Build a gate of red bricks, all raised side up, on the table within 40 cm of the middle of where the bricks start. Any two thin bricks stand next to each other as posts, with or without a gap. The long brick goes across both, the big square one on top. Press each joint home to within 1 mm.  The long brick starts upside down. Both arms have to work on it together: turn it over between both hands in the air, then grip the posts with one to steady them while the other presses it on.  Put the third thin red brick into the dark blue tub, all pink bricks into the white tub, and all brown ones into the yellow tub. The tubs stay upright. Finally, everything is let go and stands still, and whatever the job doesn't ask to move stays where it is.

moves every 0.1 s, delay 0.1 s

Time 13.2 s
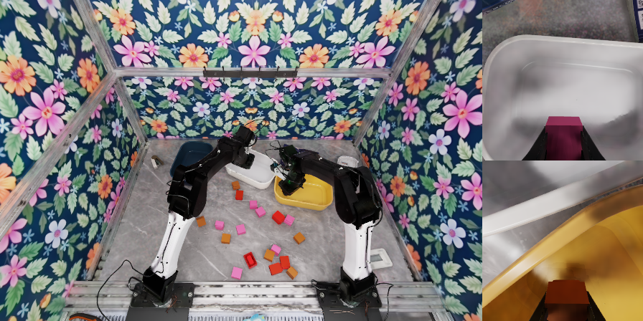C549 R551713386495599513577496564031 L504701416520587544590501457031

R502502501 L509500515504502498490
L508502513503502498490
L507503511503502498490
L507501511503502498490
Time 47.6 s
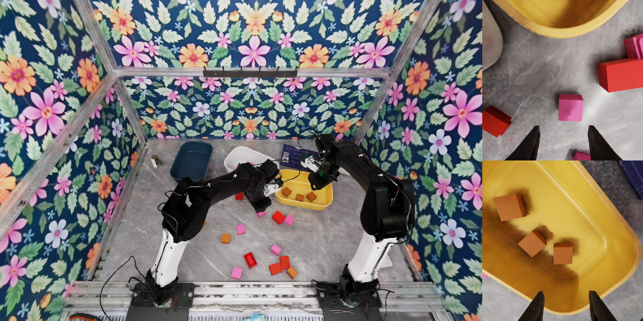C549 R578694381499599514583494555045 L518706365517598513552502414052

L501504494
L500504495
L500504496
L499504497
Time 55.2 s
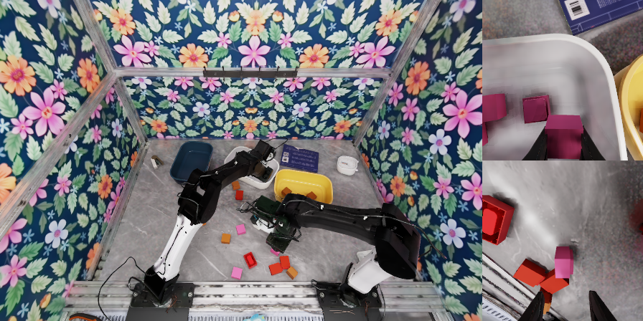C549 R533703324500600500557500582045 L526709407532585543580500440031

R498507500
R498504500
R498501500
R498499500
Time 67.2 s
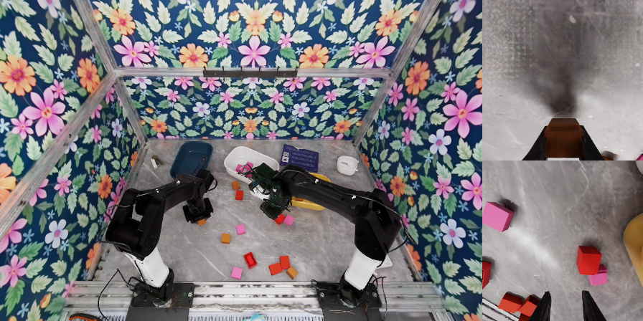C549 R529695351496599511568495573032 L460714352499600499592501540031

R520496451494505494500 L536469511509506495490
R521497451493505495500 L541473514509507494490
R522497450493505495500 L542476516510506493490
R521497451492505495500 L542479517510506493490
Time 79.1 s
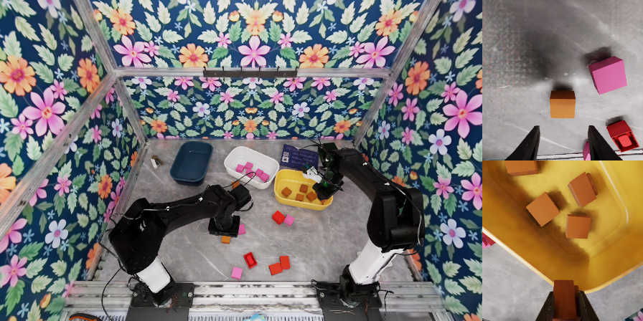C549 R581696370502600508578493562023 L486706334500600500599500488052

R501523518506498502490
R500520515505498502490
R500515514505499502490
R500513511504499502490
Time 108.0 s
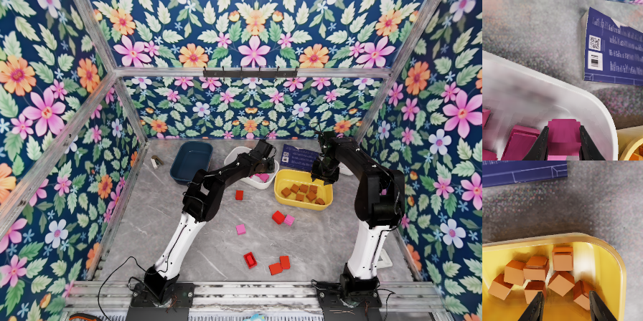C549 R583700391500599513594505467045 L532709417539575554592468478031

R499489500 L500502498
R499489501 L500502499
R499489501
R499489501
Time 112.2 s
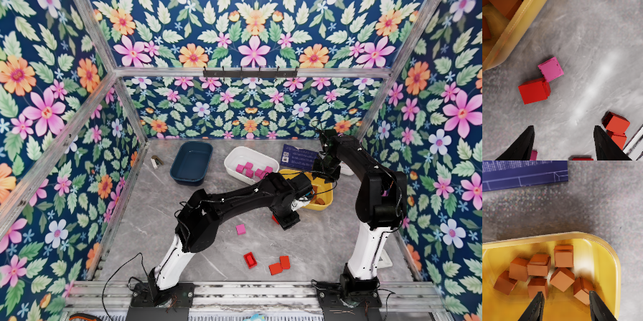C549 R583697391500599514594505467045 L540696343520598508544498410063

L491490455499517510500
L491494455499517510500
L491498457499517511500
L492502459499517511500
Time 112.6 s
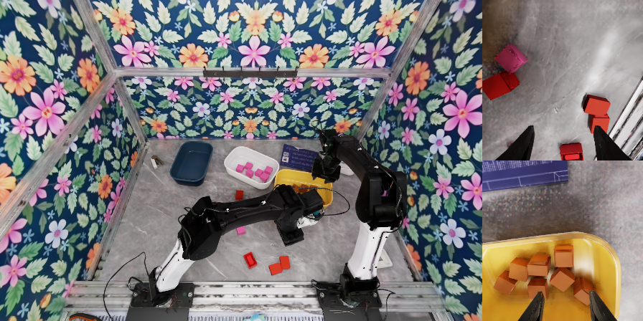C549 R583697391500599514594505467045 L541697329513599503528500404063

L492502472499512509500
L492507477499511509500
L493508481500509508500
L494507481500509507500
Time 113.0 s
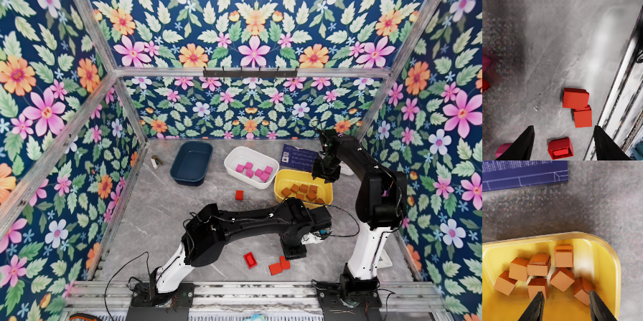C549 R583697391500599514594505467045 L541700319507600501515500401063

L493503486500507506500
L493505489500505505500
L492506493500504505500
L491509495500503505500
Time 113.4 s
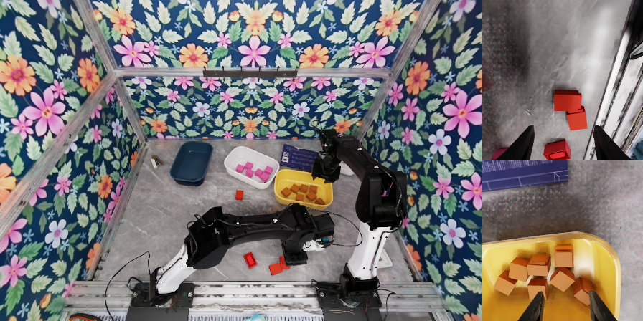C549 R583697391500599514594505467045 L542702315505600500510500400063

L491511494500503505500
L492509494500503504500
L493508495500502503500
L494507496500502503500
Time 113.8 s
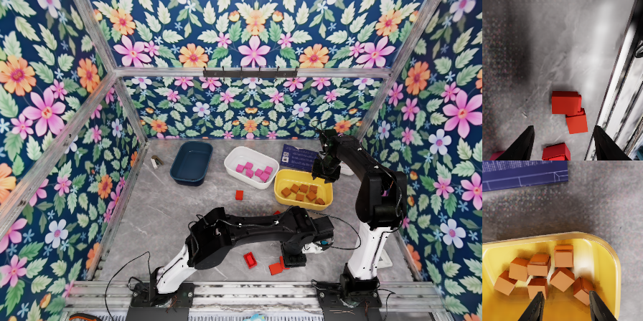C549 R583697391500599514594505467045 L541705315503600500509500400063

L494508497500502503500
L494506497500502503500
L493504497500502503500
L493502497500502503500
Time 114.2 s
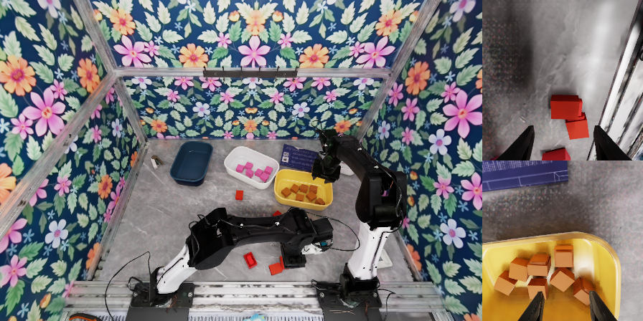C549 R583697391500599514594505467045 L541707315503600500508500400063

L493501497500501503500
L493500497500501503500
L492500496500501503500
L492500497500501503500
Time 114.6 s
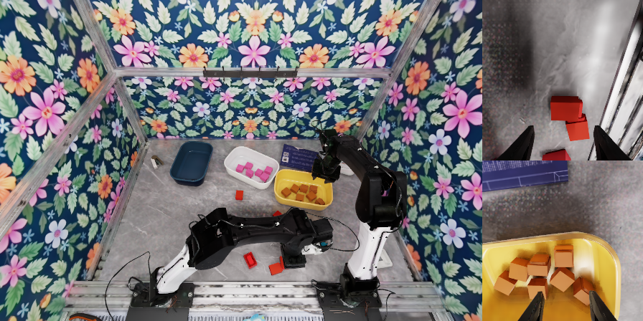C549 R583697391500599514594505467045 L541708315503600500508500400063

L493499497
L496497499
L498497499
L499497500
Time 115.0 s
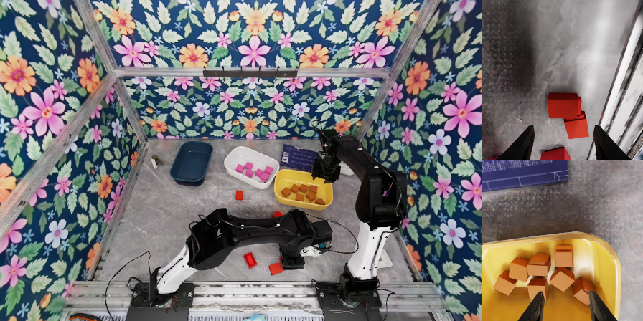C549 R583697391500599514594505467045 L540708314500600500507500400063

L500497500
L501497500
L501497500
L501497500
L501497500
L501497500
L501497500
L501497500
L501497500
L501497501
L501497501
L501497501
L501497501
L501497500
L501497500
L501498500
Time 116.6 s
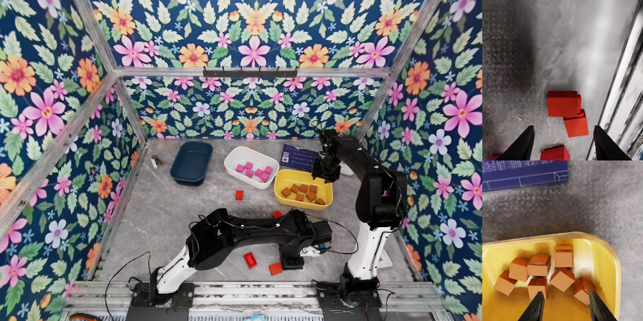C549 R583697391500599514594505467045 L539708314500600500507500400063

hold
hold
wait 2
L501514501
L501527501
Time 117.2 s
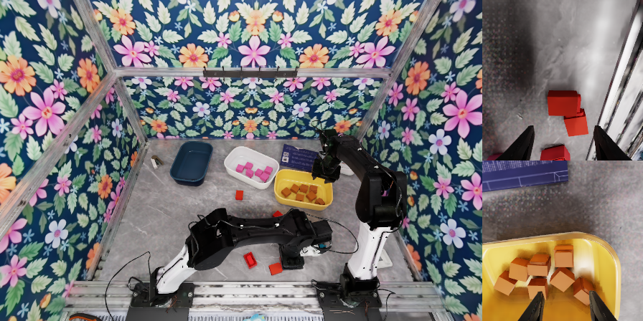C549 R583697391500599514594505467045 L539708314500600500507500400063

L501535501
L501538501
L503529501
L502524501
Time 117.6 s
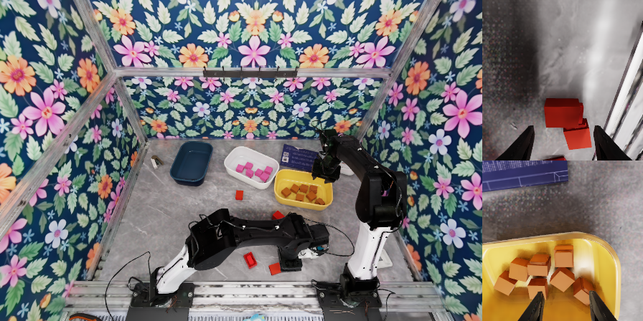C549 R583697391500599514594505467045 L539713314502600500507500400063

L501520501
L498520500
L497519500499500504500
L496520500499500504500
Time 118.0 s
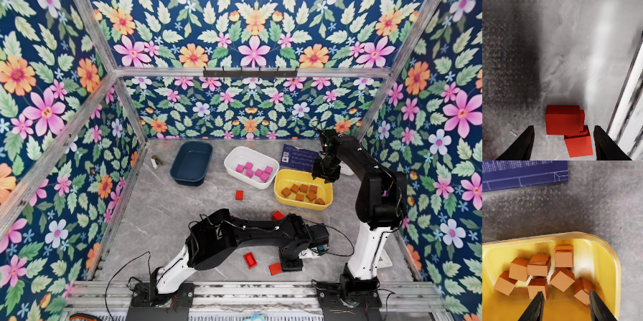C549 R583697391500599514594505467045 L540714314504600501507501400063

L496518500499500504500
L496514500500500503500
L498506500500500501460
L500501501500500500460
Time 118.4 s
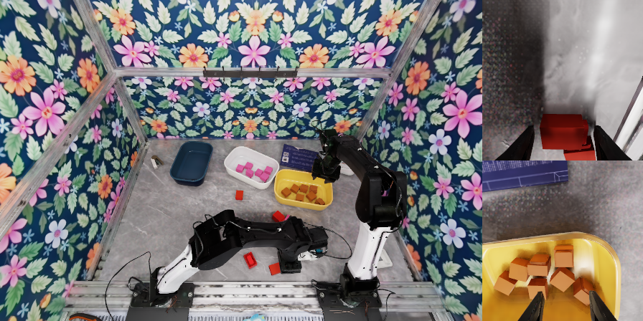C549 R583697391500599514594505467045 L539719314500600500507500400054

R495500494499494500500 L501499501500500500460
R489499488500487500500 L501499500500500500460
R485498482501481499507 L498484502500500500460
R480494478502477499507 L496469504500499500460
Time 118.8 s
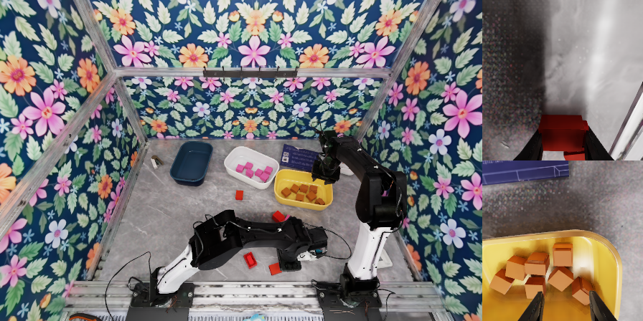C549 R583698390499599513595505469045 L539719314500600500507500400042

R481488485504480500500 L496467504
R483488489505481500500 L489463513501497498490
R485491489504481500500 L479463522501495498490
R484494485503480500500 L472460530502493497490
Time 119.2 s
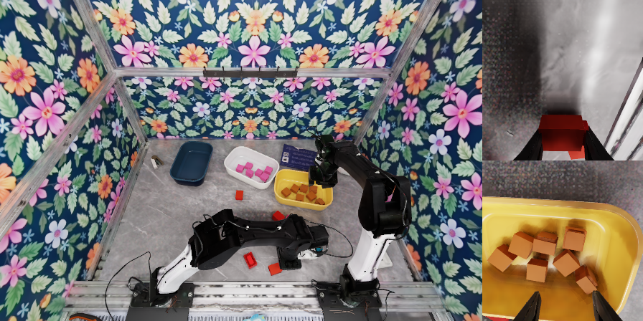C549 R577697383497599513599504488052 L538715315498600500508500400042

R483493484503479500500 L468462532502492497490
R482492484504479500500 L467468531502493498490
R482492485504479500500 L467473528502494498490
R482493485504479500500 L466475529502494498490
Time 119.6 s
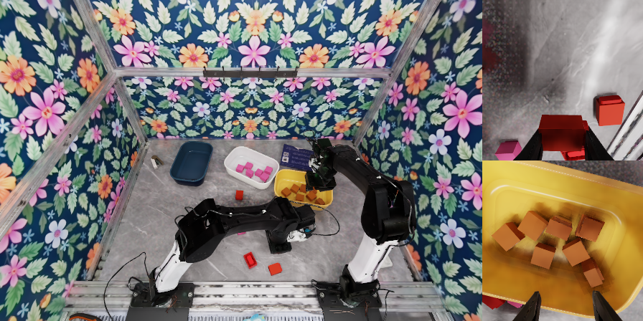C549 R573697378495599514600504506052 L529707326500600501517501402042

R483495485504479500500 L466475529502494498490
R483496484503479500500 L468474529503494498490
R483496484503479500500 L468474529503494498490
R482496485504479500500 L466474528502494498490
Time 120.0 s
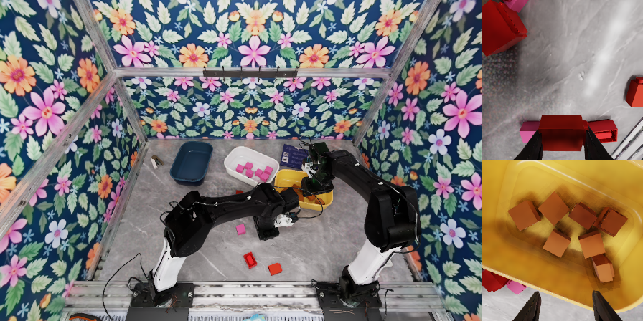C549 R569697373493599514597503524052 L519704336500600502525502403042

R482496484504480501500 L466475528502494498490
R483497484503480501500 L465475528502494498490
R482497484503479501500 L466475527502495498490
R483498484503479501500 L466476526502495498490
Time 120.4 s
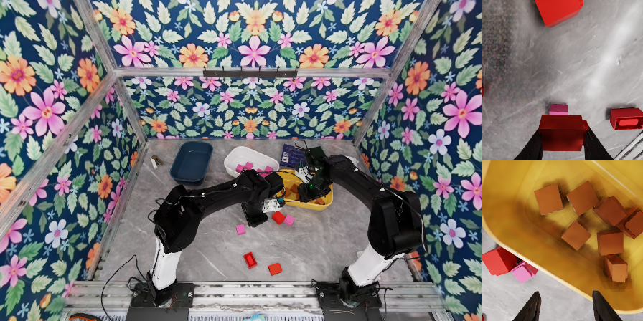C549 R564697368491599514591503541052 L509699346501600503534503406042

R482499483503479501500 L466476526502495498490
R482499484503479501500 L467476526503495498490
R482499484503480501500 L468475527503495498490
R482500484503479501500 L470474528504495497490
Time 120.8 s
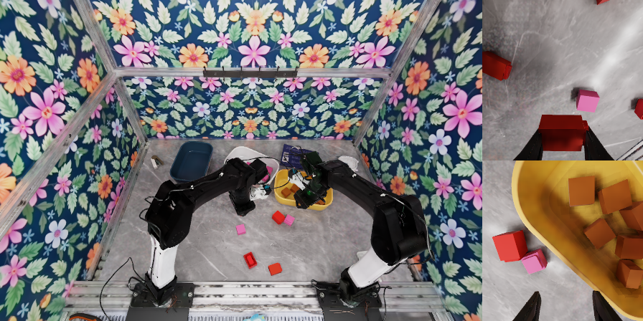C549 R561698363489598513583502555052 L500697355500600503540503408042

R482501483503479501500 L470473531505494496490
R482502483503480501500 L470475531505494496490
R483505485503481501500 L470477531504494497490
R484508486503482501500 L471479531504495497490
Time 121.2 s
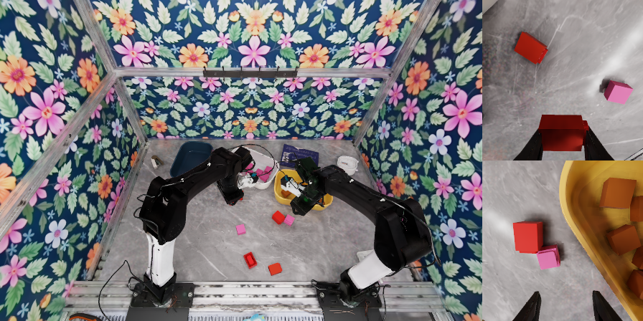C549 R555699358487598512570501571052 L488694366500600505549504413042

R485510488503483501500 L471483530504495498490
R487512493503487502500 L470489530502495499490
R490511498503492502500 L470494530501495499490
R492512501503495502500 L470496530501495499490
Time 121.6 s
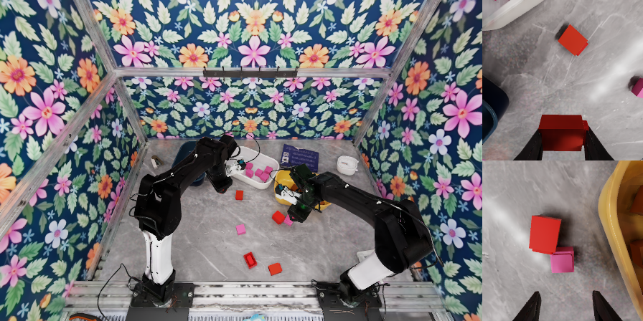C549 R553703354486598511561500579052 L479690375502600509555507417042

R493508502502496502500 L470496530501494499490
R494505501501496502500 L471494530501494498490
R495502500500497501500 L472494531502494498490
R496503498499497501500 L472495530501494498490
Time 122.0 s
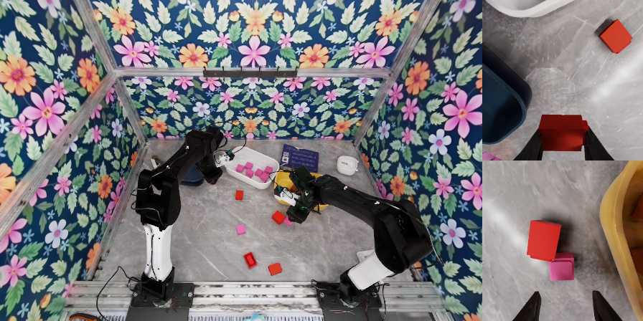C549 R552706355484598513559498581052 L467691387500599511562508422042

R497503497499497500500 L472495529501494498490
R497503497499497500500 L472496529501495498490
R497503497 L472499528500494498490
R498503497 L472503527500494497490
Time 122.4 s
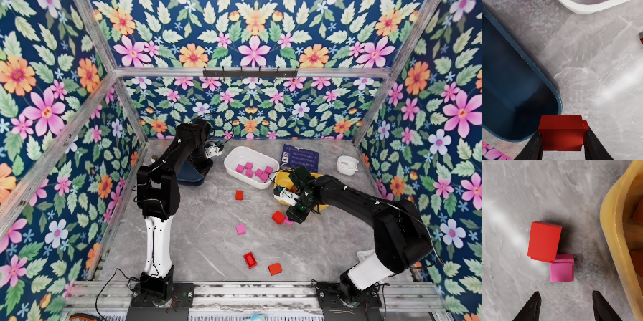C549 R551706355484598514558498581052 L457691398499599513568510427042

R499503498 L474505527500493497490
R500502499 L477515522500493497490
L482523520501493497490
L486527517501493497490
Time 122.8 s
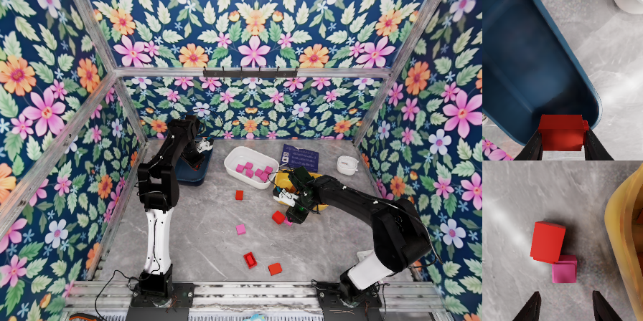C549 R551706354484598512557499582052 L447695407498599513574510433042

L491530516502494496490
L495531512502495496490
L498528509502496497490
L500522509502497497490
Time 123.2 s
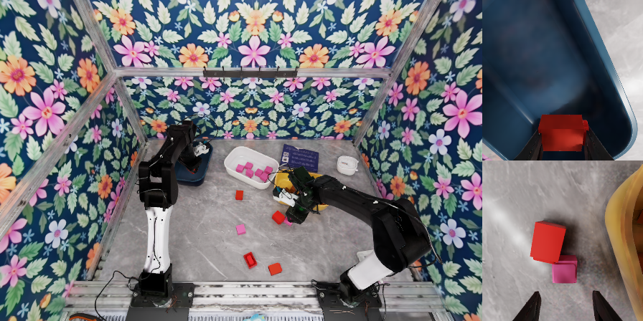C549 R551706354484598512557499582052 L443705409498599512577509436042

L500517510503497497490
L500511507503497497490
L500510505502497497490
L501509504501497497490
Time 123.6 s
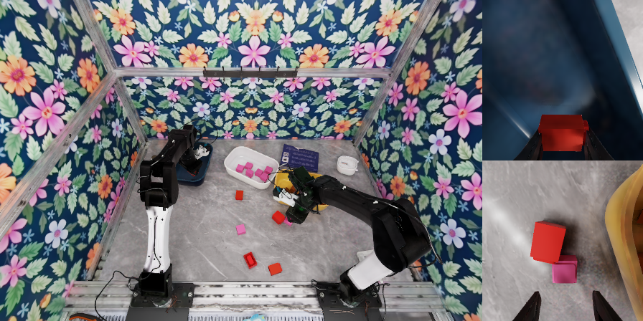C549 R551706354484598512557499582052 L443710411498599513577509437042

L501508504501498497490
L501511502501498497490
L501513501500498497490
L501512501500498497490
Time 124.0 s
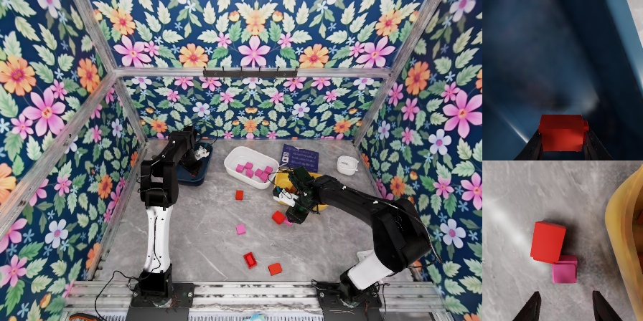C549 R551706354484598512557499582052 L443712411499599513577510437042

L501507503501498497490
L501504502501498497490
L501503501501498497490
L501502501500498497490
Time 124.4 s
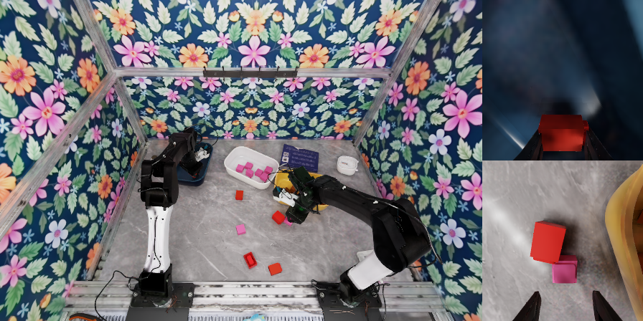C549 R551706354484598512557499582052 L443714411499599514577510437042

L501501501500498498490
L501500501500498498490
hold
hold
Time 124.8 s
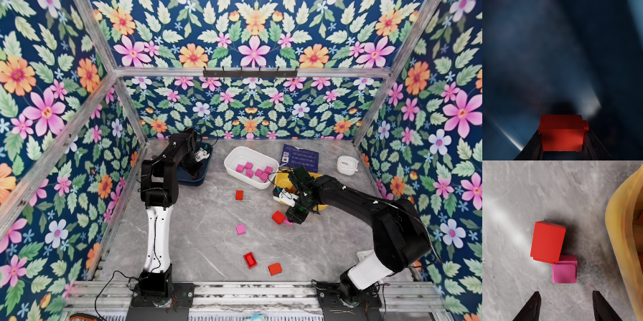C549 R551706354484598512557499582052 L443714411499599513578509438042

hold
hold
hold
L500498502
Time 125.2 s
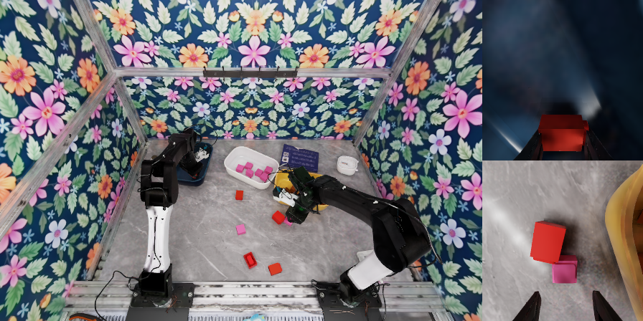C549 R551706354484598512557499582052 L443715411500599513579508439042

L500498502
L500498501
hold
hold
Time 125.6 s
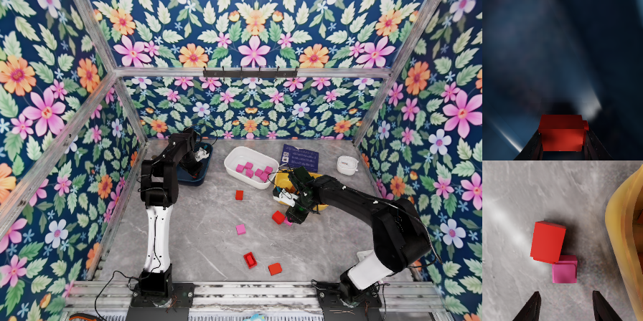C549 R551706354484598512557499582052 L443715412500599514579508439042

hold
R499509500 L500499500500500500516
R498518501 L500499500500500500516
R497525502 L500489500500500500515
R497527504 L500479500
R496522506 L501467498
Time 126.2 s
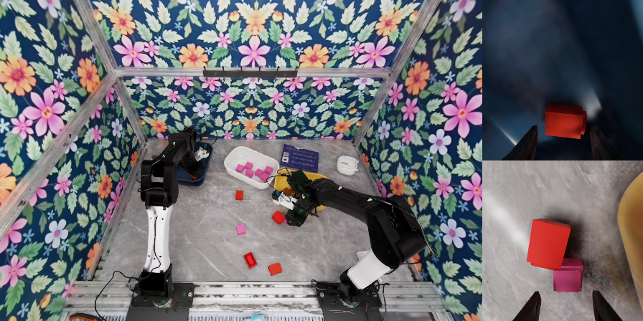C549 R551711353485598510556500583052 L443714412500599514579508439056

R495517508503501502500 L502460494500499500500
R495509507503501502500 L506459486498496499500
R496503507503501502500 L511456480498493499500
R497500505503501502500 L517454473498491499500
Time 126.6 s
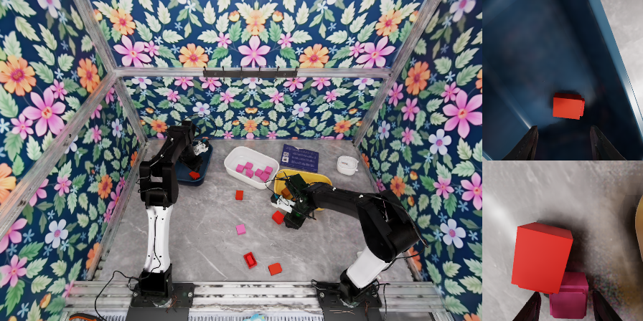C549 R550717354485598510556501583052 L444706413500599515580509440056

R498500503 L521450470499489499500
R499500502 L526450468501487499500
L527454465501485499500
R499499502 L526466462500483500500
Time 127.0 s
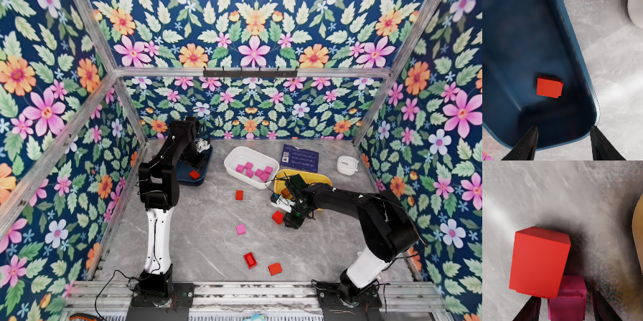C549 R550718355484598511556500583052 L450695405501599511586505449056

L525477459498482500500
R500499500500500500460 L525487459498482500500
R500499500500500500460 L525491460499482500500
R500499500500500500467 L525493462500482500500
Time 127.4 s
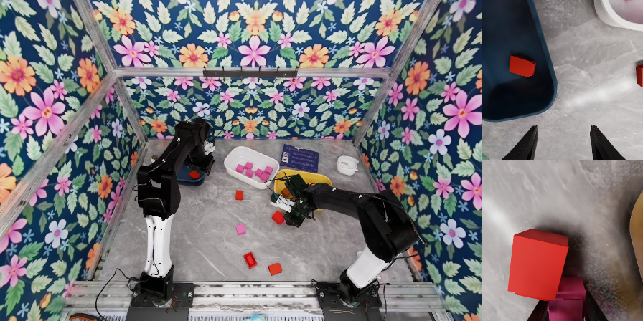C549 R550718355483598512557500582034 L459690395501600508592502460056

R500499500500500500471 L526493466502483500500
R500489500500500500471 L526494468503483500500
R500480499500500500471 L525496469504483500500
R500466500 L525497469504482500500
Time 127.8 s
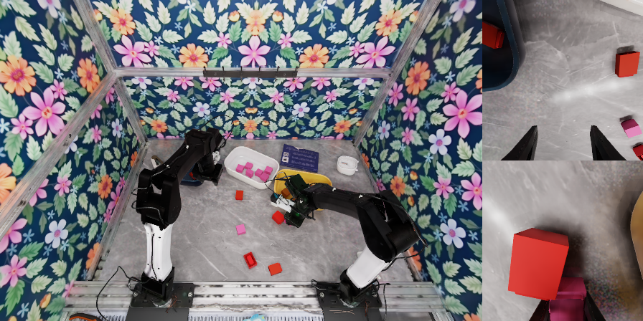C549 R550718354484598511557500582031 L469692381500600503597501475056

R498454503502500501490 L524498469503482500500
R497447506504500501490 L525498469503482500500
R498448503504500501490 L524499468503482500500
R499451501 L524500467503482500500
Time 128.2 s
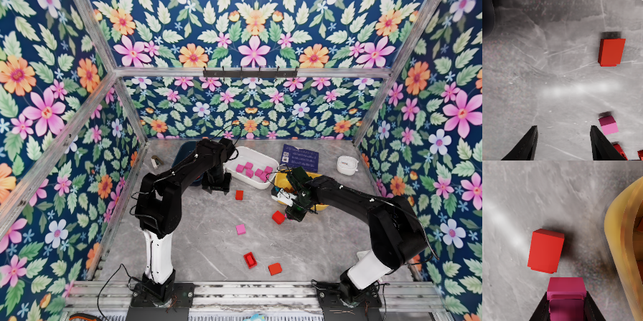C549 R549706356482597514557498582031 L479694370500600501599500490056

R500453501502500499490 L524499468503482500500
R497455508503501499490 L524499468503482499500
R494458513504501499490 L524500468503482499500
R490465522505501499490 L523502467502482499500
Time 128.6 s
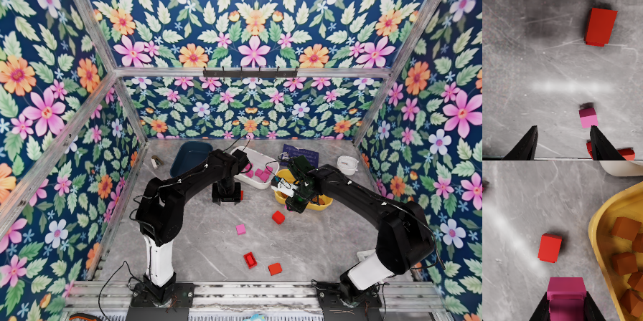C549 R547694358481597516557497582031 L487696361499600500600501502056

R488475529505501499490 L524502467502482499500
R486490534503501498490 L523505468502483498500
R485499536502501497490 L522507469501483498500
R483502538503501497490 L515511477502486498500
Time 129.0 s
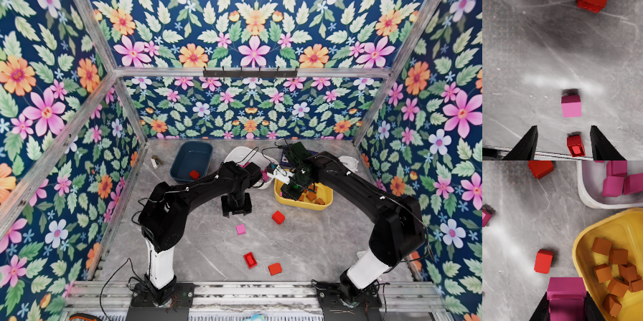C549 R542684366479595522557494582031 L496699350499600499599502516056

R481502540505501498490 L510514485502489498500
R481504541506501499490 L503514493502492498500
R480505543507501499490 L501512497503495499500
R480507544507501500490 L500507499503497499500
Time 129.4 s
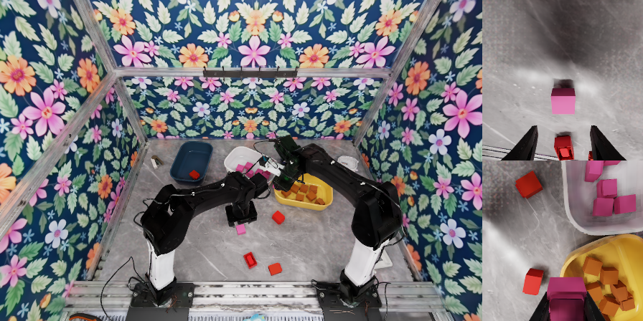C549 R536687378480595523557492582031 L500705344500600498596501527056

R479509544507501500490 L499504499
R480511544508502500490 L498501498
R479512544508502500490 L496501497
R480515543508502500490 L495501496
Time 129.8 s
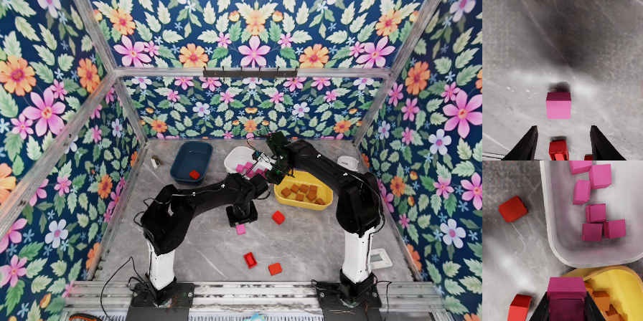C549 R530691388480594526557490581031 L501706345502600499596499529056

R480516543508501500490 L495501496
R486511532506501500490 L496499496
R489511528506501500490 L498497499
R490511524506501500490 L499496500
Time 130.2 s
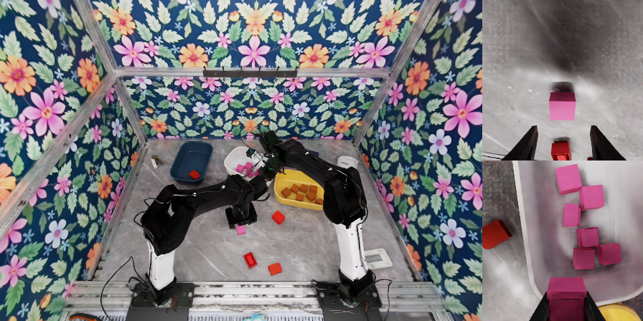C549 R525697398480593529558487580031 L501707344501600498596500529056

R490512525506501500490 L498496501
R492509521505501500490 L499497501
R494510516504501499490
R496509513504501499490
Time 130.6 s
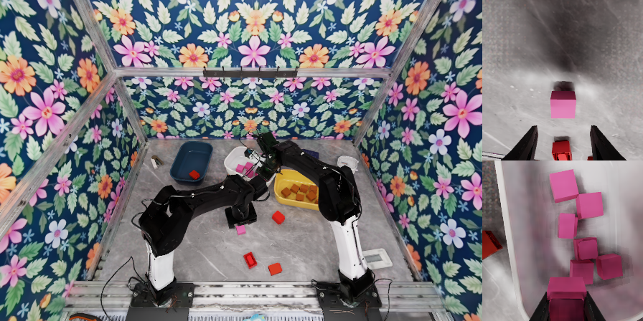C549 R523701402479593531558486580031 L500706344501600500596499529056

R496509512505501500490
R497511511504501500490
R499513509503501499490
R500515507
